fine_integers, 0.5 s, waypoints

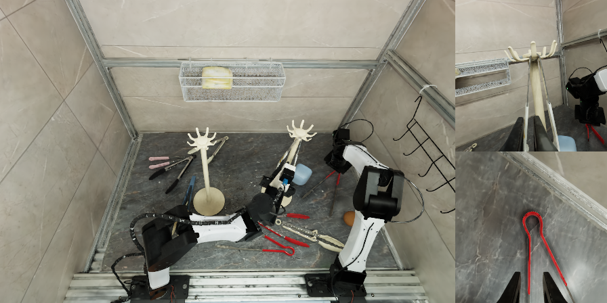R 462 -443 73, 27 -37 -89, -79 -61 1, 25. L 291 -111 328, 88 -41 24, -38 -91 -14, 11. Camera -115 85 886, 64 -2 -77, -1 -100 1
46213,-44282,7288,25627,-12620,6133,2501,29139,-11083,32820,17313,-5146,22899,1132

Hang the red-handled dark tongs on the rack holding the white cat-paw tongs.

46154,-44268,7294,25678,-12637,6153,2522,28552,-10502,33818,17189,-4854,22934,1165
